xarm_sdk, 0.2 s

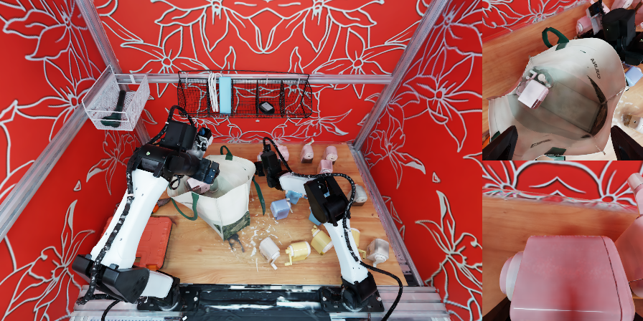R 580 -55 33, 84 8 -54, 12 -99 4, 76. L 316 186 323, 54 -26 -80, -43 -90 0, 92. Camera -135 67 880, 65 0 -76, 0 -100 0
right.set_servo_cartesian([579.9, -55.2, 33.0, 175.6, -57.1, 10.3])
right.set_gripper_position(710)
left.set_servo_cartesian([315.7, 186.1, 323.4, 179.8, -37.2, -25.4])
left.set_gripper_position(850)

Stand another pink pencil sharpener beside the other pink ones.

right.set_servo_cartesian([583.7, -51.2, 36.9, 179.3, -58.5, 6.8])
right.set_gripper_position(337)
left.set_servo_cartesian([288.6, 209.9, 301.4, 179.7, -27.2, -18.4])
